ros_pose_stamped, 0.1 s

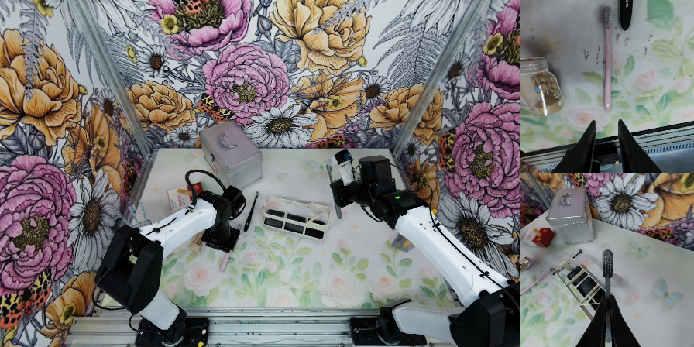R 350 -171 248, 70 34 -63, 44 -90 0, 6. L 225 172 86, -1 0 -100, -31 -95 0, 30. Camera -140 55 883, 65 0 -76, 0 -100 0
right_pose: {position: {x: 0.3503, y: -0.1712, z: 0.2475}, orientation: {x: -0.880, y: -0.202, z: -0.418, w: 0.098}}
right_gripper: {position: 0.0064}
left_pose: {position: {x: 0.2253, y: 0.1724, z: 0.0860}, orientation: {x: -0.987, y: 0.159, z: 0.004, w: 0.001}}
left_gripper: {position: 0.0298}

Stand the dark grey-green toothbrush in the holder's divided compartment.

right_pose: {position: {x: 0.3497, y: -0.1705, z: 0.2476}, orientation: {x: -0.879, y: -0.198, z: -0.424, w: 0.096}}
right_gripper: {position: 0.0000}
left_pose: {position: {x: 0.2258, y: 0.1724, z: 0.0809}, orientation: {x: -0.988, y: 0.155, z: 0.001, w: 0.003}}
left_gripper: {position: 0.0310}
